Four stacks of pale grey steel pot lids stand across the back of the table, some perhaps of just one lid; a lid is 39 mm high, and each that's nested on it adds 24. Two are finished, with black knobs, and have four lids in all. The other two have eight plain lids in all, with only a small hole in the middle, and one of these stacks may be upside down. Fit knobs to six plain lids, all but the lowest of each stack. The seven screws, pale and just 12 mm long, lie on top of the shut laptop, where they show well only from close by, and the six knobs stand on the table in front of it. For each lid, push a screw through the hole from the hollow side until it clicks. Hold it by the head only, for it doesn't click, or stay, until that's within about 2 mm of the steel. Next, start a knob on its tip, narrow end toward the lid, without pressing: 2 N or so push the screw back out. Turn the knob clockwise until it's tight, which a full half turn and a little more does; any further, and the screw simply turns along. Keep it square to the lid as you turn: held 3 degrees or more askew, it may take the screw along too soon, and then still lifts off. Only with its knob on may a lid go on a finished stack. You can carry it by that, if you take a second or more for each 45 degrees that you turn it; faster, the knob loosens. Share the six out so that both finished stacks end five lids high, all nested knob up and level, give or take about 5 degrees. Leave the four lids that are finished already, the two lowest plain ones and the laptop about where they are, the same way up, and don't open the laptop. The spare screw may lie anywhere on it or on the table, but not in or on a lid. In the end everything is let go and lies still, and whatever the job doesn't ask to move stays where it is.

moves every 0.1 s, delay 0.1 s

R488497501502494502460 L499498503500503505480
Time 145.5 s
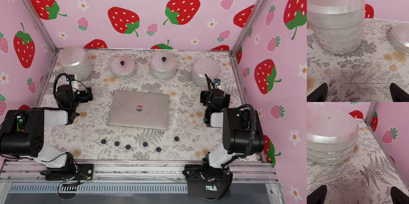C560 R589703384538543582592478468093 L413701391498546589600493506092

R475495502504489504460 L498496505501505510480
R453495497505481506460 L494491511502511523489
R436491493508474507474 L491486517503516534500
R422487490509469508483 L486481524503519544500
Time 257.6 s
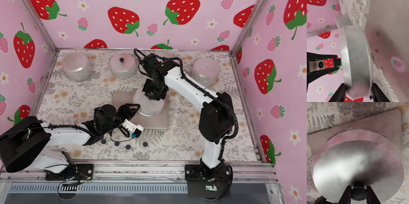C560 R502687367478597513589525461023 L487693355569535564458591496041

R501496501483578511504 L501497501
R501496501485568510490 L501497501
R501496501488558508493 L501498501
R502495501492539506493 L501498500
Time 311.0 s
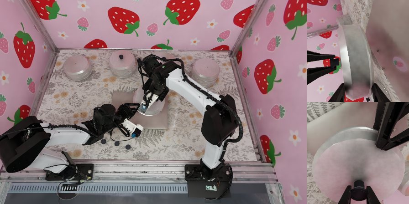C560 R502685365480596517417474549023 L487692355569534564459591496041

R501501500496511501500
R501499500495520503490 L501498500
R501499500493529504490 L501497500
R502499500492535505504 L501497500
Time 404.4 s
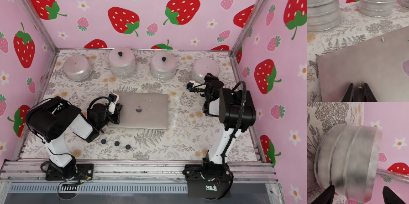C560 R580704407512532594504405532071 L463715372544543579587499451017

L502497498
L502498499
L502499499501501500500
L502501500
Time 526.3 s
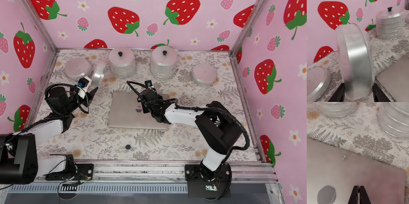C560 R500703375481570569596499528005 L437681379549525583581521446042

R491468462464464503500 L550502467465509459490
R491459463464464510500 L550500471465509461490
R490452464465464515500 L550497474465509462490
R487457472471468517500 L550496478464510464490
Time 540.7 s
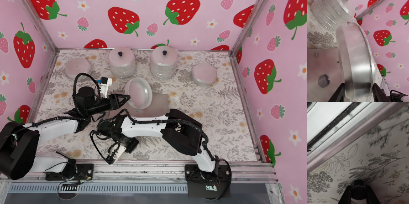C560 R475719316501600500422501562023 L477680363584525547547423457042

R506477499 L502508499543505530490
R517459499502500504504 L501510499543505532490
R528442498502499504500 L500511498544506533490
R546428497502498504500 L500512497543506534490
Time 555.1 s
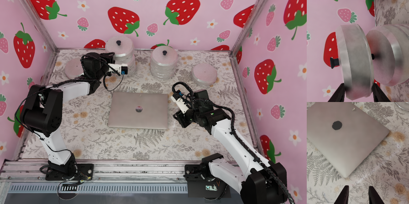C560 R532693346456579542576508565030 L456678422533529590490596472042

R493491505509491501500 L498509505497498500490
R493491505507494503500 L498509505497498500490
R493492504505495504500 L498508504497498500490
R493492504505496504500 L498507502497498500490
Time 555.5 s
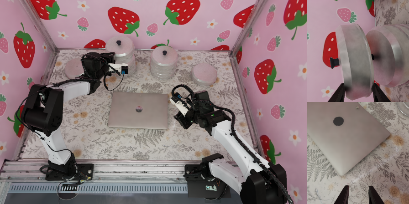C560 R532693347456578543571501570030 L456679422532530590491595472042

R493493503504497504500 L498504501
R495495501503498503500 L499502500
R497498501
R498500500
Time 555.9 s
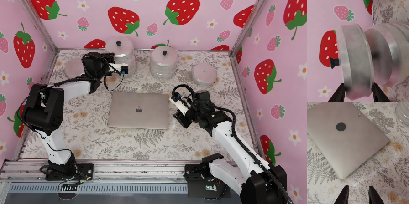C560 R531691348452575545569500573030 L456680423531532590491595469042

hold
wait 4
L500496502504500500490
L500493504507500499490
L500499503509499499490
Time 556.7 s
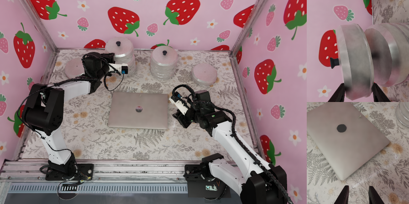C560 R530691348451574546568500573030 L456680423531531590492595470042

L500507501510499499490
L500518498507500500490
L501527496504501501490
L501525495
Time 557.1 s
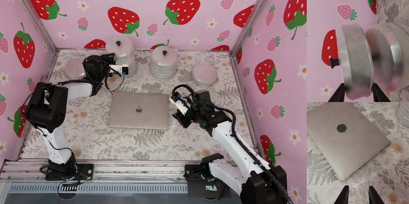C560 R530691348451575545568500573030 L456683424531526592493597475042

L501520495502501501490
L501514495
L501510496501501501490
L501511495500501502490
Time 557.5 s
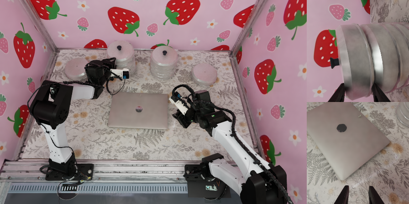C560 R530691348451575545568500573030 L456689424531526592493597475042

L500513494498500502490
L500512494
L500512494
L500512494
L500512494
L500511495
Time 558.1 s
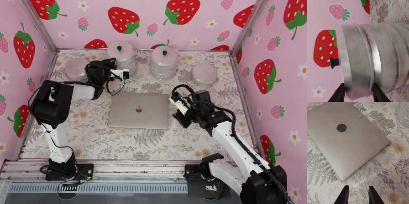C560 R530691348451575545569500573030 L456690424531526592493597475042

L500508496
L500505498
hold
L501497500
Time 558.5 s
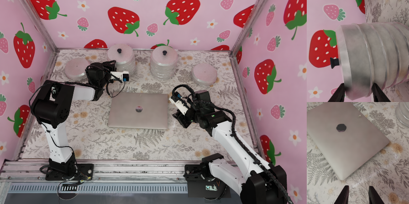C560 R530691348452575545569500573030 L455693423530528591492596473042

L501497500
L500498500
L500498500
L500497500
L500497500
L501498500
L500498500
L500498500
L501498500
L500498500
L500498500
L500498500
L500498500
L500498500
hold
L500498500
L501498500501500500526
L501498500501500500526
L500499500501500500517
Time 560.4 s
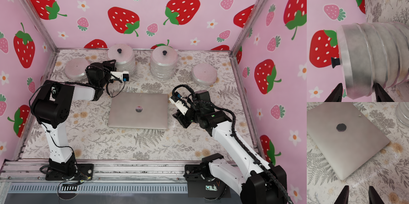C560 R531691348452575545569500573030 L455693423530527591492596474057

hold
L500503499
L500503499
L500503499
L500503499
L500503499
L500503499
L500504495498501501500
L499505492497501501500
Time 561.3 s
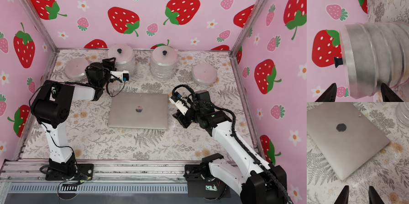C560 R531691348452575545569500573030 L455692423530526592492596475066

L499506480493502499500
L498504470491503498500
L499505450481502490494
L500508435473502482494
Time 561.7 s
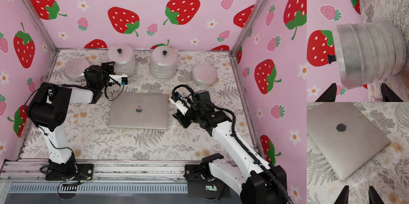C560 R531691348452575545569500573030 L454694416530533589491594469065

L501512418463498472500
L502516408455494466500
L502519404450490465500
L502520403447487465500
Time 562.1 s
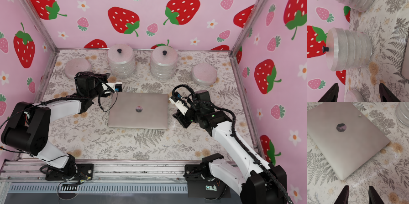C560 R531691348452575545569500573030 L452691392538549579513582444061

L501522403446483467500
L500523402444481469500
L501520407446479472500
L501516412448478474500
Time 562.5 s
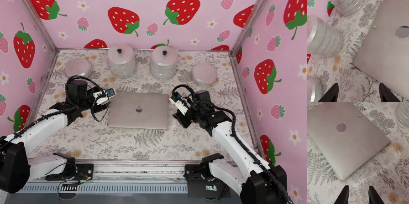C560 R531691348452575545569500573030 L451690367546565561543543421061

L501510437460480479500
L500506459472483484500
L500507477481488490500
L501507486487493494500
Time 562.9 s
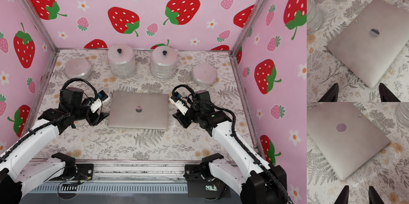C560 R531691348452575545569500573030 L450689351549572548563509423061

L501507491491497496500
L502506492493499498500
L502505493494500498500
L502505494495500498500
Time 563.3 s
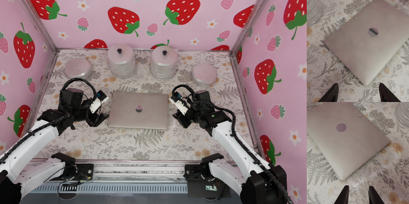C560 R531691348452575545569500573030 L450689350549574547567503426061

L502503496496501499500
L501503497
L501502499
hold
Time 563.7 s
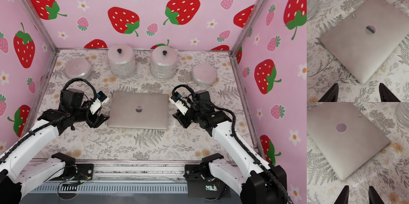C560 R531691348452575545569500573030 L450691348550575543566499425061

hold
L500498502
L500498502
L500498502
L500498501
L500498501
L500498501
L500497501
L500498501
L500498501
L500498501
L500498501
L500498501
L500498501
L500498501
L500498501
L500498501
L500498501
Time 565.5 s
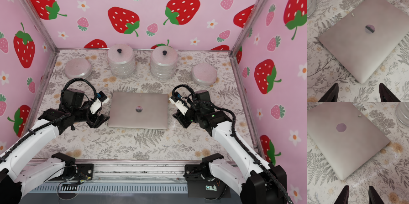C560 R531691348452575545569500573030 L450691348550575543566498425061

hold
hold
hold
hold
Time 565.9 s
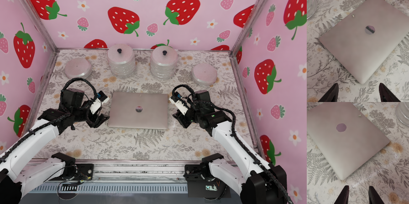C560 R531691348452575545569500573030 L451690348550575543566499425061

hold
hold
hold
hold
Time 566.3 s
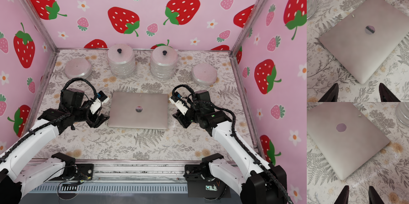C560 R531691348452575545569500573030 L451690348550575543566499425061

done
